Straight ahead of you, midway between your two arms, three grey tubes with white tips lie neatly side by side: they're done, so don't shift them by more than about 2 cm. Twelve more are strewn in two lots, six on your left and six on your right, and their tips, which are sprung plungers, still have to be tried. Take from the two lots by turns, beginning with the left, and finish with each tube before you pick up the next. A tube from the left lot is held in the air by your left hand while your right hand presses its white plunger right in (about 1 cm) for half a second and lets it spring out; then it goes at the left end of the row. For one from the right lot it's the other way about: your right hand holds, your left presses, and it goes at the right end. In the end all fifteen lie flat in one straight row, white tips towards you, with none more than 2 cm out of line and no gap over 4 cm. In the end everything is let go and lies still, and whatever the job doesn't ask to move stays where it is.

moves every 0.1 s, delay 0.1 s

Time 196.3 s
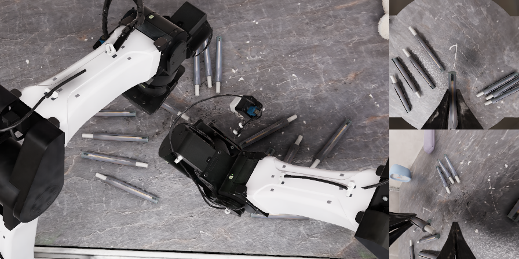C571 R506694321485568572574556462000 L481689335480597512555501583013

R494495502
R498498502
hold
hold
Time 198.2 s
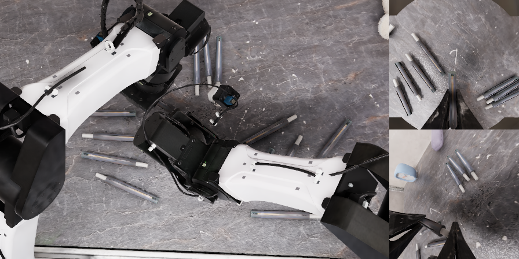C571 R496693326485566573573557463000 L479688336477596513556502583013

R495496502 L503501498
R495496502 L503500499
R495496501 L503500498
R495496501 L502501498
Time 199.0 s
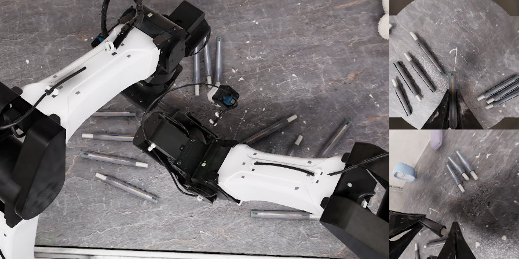C571 R496694325485567573574556463000 L479689336478597513556502583013

R495494502 L502498499
R495495502 L502498499
R495495502 L502498499
R495494502 L502498499
R495495502 L502498499
R496495502 L502498499
R496495502 L502499499
R502495498 L502499499
R509496494 L502499499
R526496483 L502499499
R543496474 L502500499
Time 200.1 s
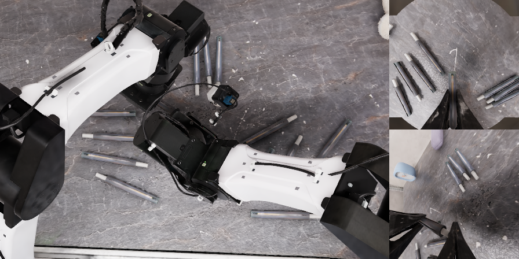C571 R497693325484566573573558464000 L479689335478597513556502583013

R554498467499498496500
R556500465498495491500 L491501504501498504490
R559506459495486479500 L487501510501500505490
R568517451492478466500 L488501513501503506490
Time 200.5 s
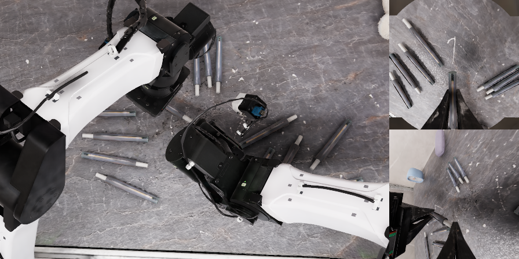C571 R504687320477562575569564467000 L484688333484598511558500582013

R582529439489466452535 L494501521501512505490
R594537430487458442535 L497501530501519504490
R601542425486450438524 L501504539500528504490
R604545423485446437500 L503505545499533504490
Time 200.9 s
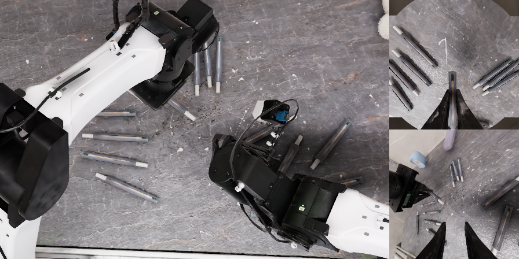C571 R518678306468567567587549493034 L486687337486598513568499573013

R598550429485442438500 L505505548500538504490
R592552435484440439500 L505506546500540504490
R577552448484437442500 L505507544500541505490
R564550456483435446500 L505509546501542505490
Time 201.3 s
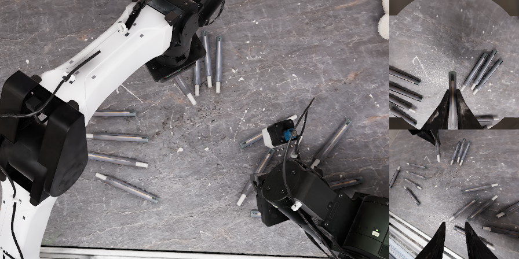C571 R531677294465578552592518535034 L492687349493598518587497549013

R551543463483432454500 L504517542501539506490
R540533465482430462500 L501524537501536507490
R535529466481435469500 L496531527501527506490
R532529463480439474500 L493534521501519506490
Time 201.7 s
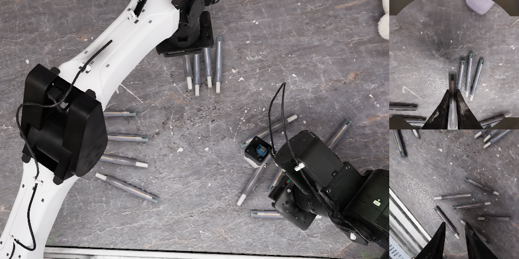C571 R539683292474592528552489585034 L498691361501598521600498508013

R532534462481453478500 L491527516502511504490
R532538461482466482500 L491523516503505503490
R532536462483479484500 L490518514502501503490
R532534463484489485500 L489513514502499503490
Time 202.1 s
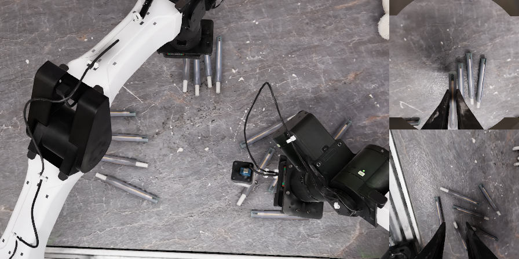C571 R539686291475596515513488598034 L499696362502598520600499495013

R533531463484494485500 L489512513502499503490
R534528464484498486500 L489509514503498502490
R534527464484499486500 L489507514503498502490
R535527463483500485500 L489508513503498502490
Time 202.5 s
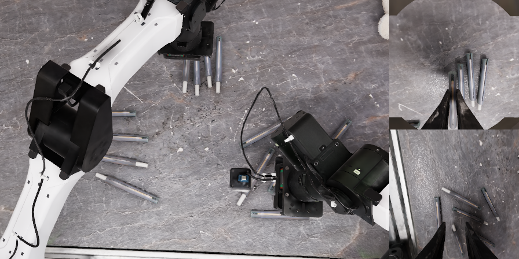C571 R538688291474596514503487599034 L499697362502598520600499494013

R535527463483500485500 L489508511502498503490
R535526463483500485500 L492506508502499503490
R533523466484501486500 L496503504
R528516471487501488500 L500498503
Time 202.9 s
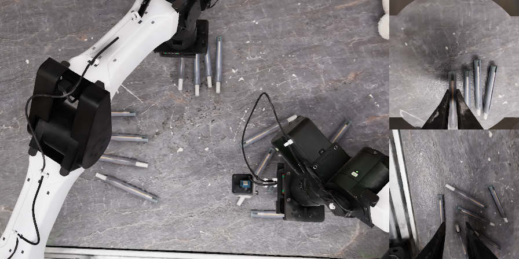C571 R540692288477597509502491600034 L496700364500598521600501495013

R522509478490501490500 L501496502
R517505483492500492500 L501496500
R513503487494500494500 L501497500
R510502490496500496500 L501498499
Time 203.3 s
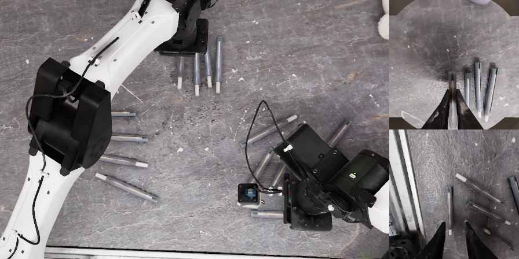C571 R544694284483599502502498600034 L496700365499597522600502495013

R506501494497500497500 L501498499
R503500497 L501498499
L501498499
L501498499
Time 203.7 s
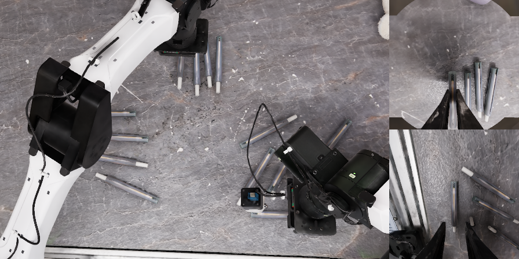C571 R546695282486599499502501600034 L496700365499597522600502495013

R498499502 L501498499
R498499502
R498499502
R498499502
R498499502
R498499502
R498499502
R499499501
hold
R494506501 L500502499
R490513501 L500506499
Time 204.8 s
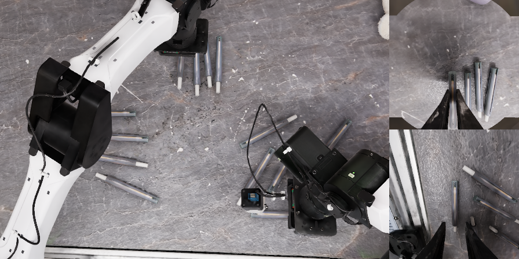C571 R546695282487599498502502600034 L496700365499597522600502495013

R481519500501501501500 L499510499
R474522498 L500510500
R479522498 L501507501
R486520500502503501500 L502504503
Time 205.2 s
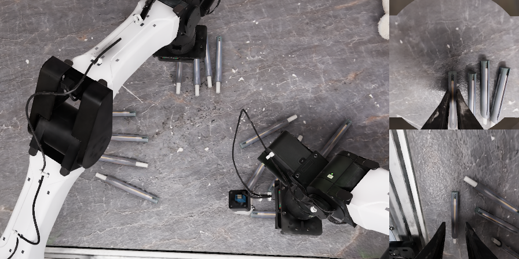C571 R541700282487599497501503600034 L495704364498598521600503495013

R494517502502503501500 L502503503
R497515501 L501504501
R500511500 L501504500
R501508499 L500504499
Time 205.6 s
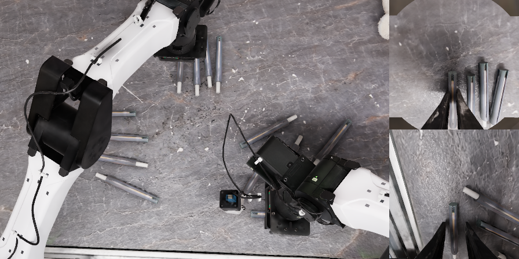C571 R538704282486599498503502600034 L496704365499597523600502495013

R502505498 L500504499
R503505497 L500504499
R504505497 L500504499499499499514
R504505497 L500504499499500499513
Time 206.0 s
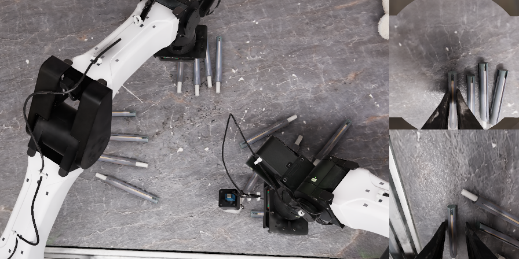C571 R538705283485599499504501600034 L496704365499597523600502495013

R503504497 L500504498499500499511
R502502499 L501502499
L501502499
L501502499
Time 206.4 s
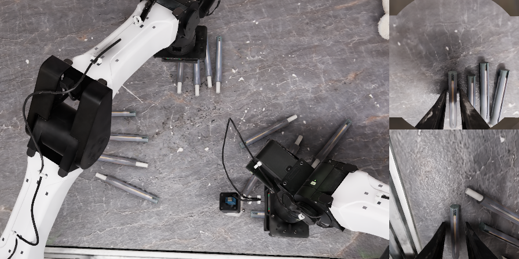C571 R538706282486599499503502600034 L496705365499597523600502495024

R501501501500501500466 L501492499
R501500500500501500466 L500482499
R500500500500500500485 L500458500
R500500500500500500488 L500434501
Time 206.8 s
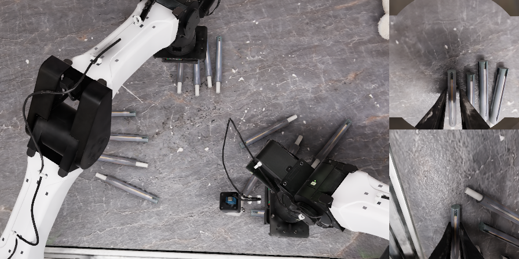C571 R538706282486599499504501600013 L496703364500598522600501495024

R500492500500500500488 L499435501502499500500
R500485500500500500488 L495455494501499501500
R500466503500503499490 L486492479494497504500
R497448507500507500490 L483501476494495505500
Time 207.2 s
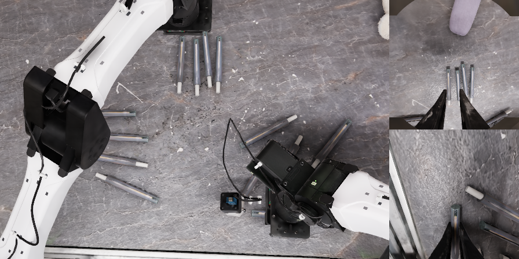C571 R539705281487599499504502600013 L498684367504596528600497495024

R495449518499520499490 L479493470502490500500
R498460524497532497490 L478483469512485496500
R503480532493549493490 L483476467520480491476
R503492540492561492490 L497472477528477488476
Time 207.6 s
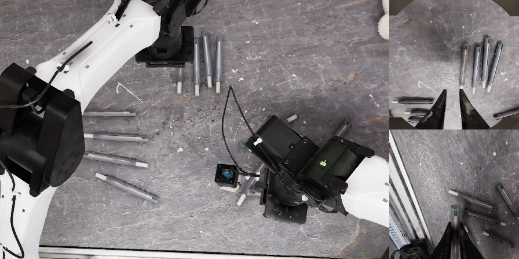C571 R536691288486599502523501597013 L488689351497598519600502503017

R500497546494569493490 L512476479530476485491
R497495550497572494490 L518483477528475485500
R495493552500574495490 L518489475527474484500
R495493553501576495490 L516491475527473482500
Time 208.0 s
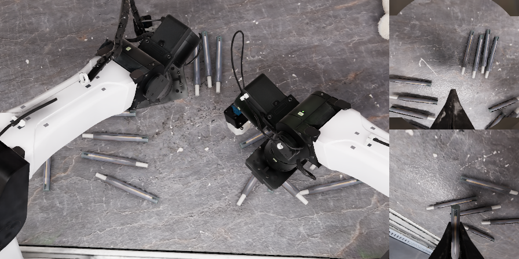C571 R536691302494600502577503564013 L488687335502592538597489520000

R496495553503577496490 L517499474526473481500
R498495552504577496490 L519504474526473479500
R499495552505577496490 L526503480524475480500
R500495552506577496490 L530498484523476480500
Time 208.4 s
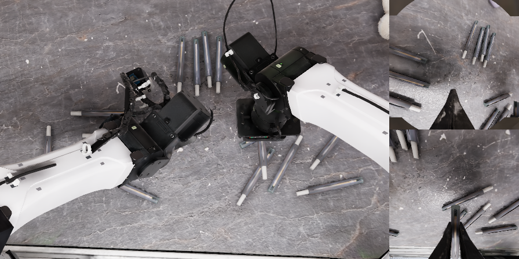C571 R533691319501600505600500496013 L491692319505584554590472534000

R502496546507570496490 L541488503520480482500
R504496539506563496490 L545488516515483486500
R507496525505546496490 L538492524510487492500
R508496517503533496490 L530491525508490495500
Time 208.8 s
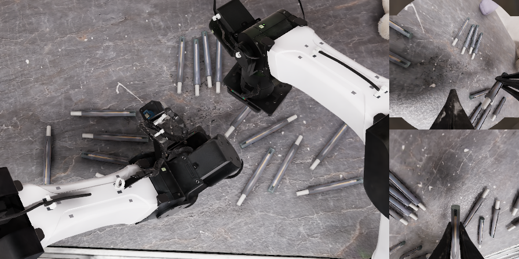C571 R531691333506599509577501436013 L504693316510575566579454541000

R510496507502520496490 L515492517506493498500
R508496505501512497490 L506495510504495500500
R508497504501506497490 L501498505503496501500
R507497504500504497490 L500499504503497502500
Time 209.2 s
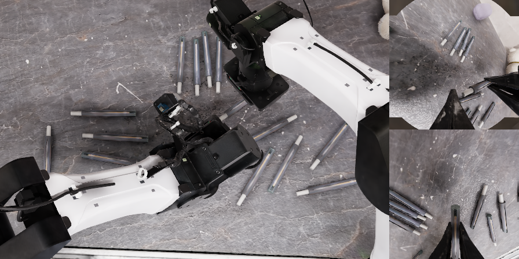C571 R531691335509599509563501422013 L510691320510572569575449543000

R507497504500502497490 L501499504502497502500
R507497504500502497490 L501499504502498502500
R506498504 L500500503502498502500
R505499502 L499500502
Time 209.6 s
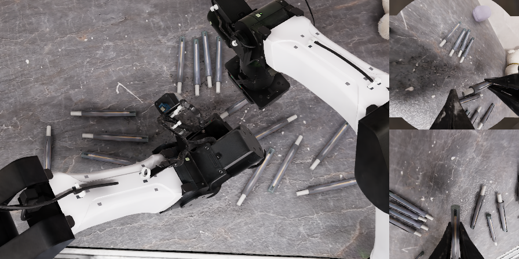C571 R532690335510599509560501420013 L510691320508571570574448543000

R503500501
hold
hold
hold
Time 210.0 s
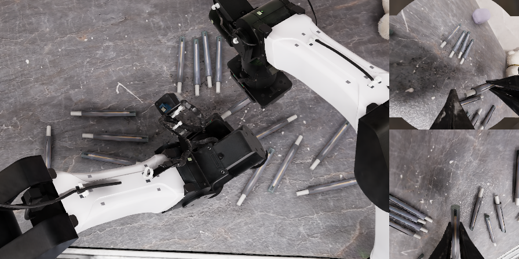C571 R533690335512599508560499420013 L510691321507570571574449544000

hold
L504500503
L507501506
L515501512
L520502517
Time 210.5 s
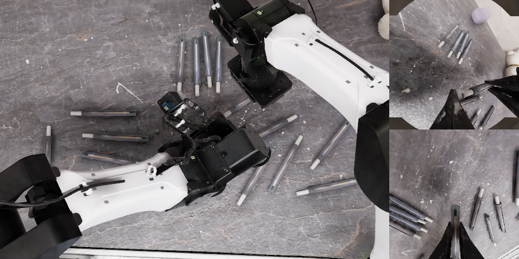C571 R533690335512599508560499420013 L512690322507570571574449544000

L519502516
L514502513
R495500498 L509499508
R493500496 L505497506
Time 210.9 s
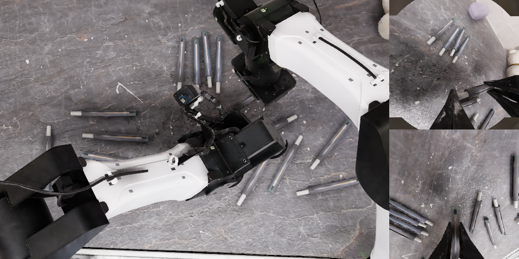C571 R535690337514599509558499419013 L517692325505571571575450544000

R493500496 L504496505
R493501496 L504496505
R494500497 L504496505
R495500497 L504496505
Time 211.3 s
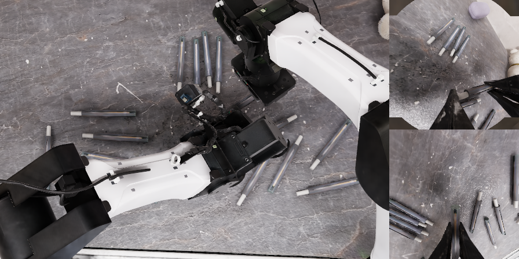C571 R535690337514599509559499419013 L517692325505571570575451544000

R496500498 L505496505
R497501498 L505496505
R497501498 L505496505
R498501498 L504497504
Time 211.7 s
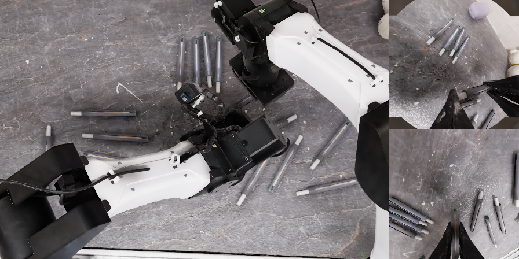C571 R534690336513599509559500419013 L517692326505571570575451544000

R499501498 L504497503
R500501497 L505497503
R500501497 L505497502
R500501497 L505497502
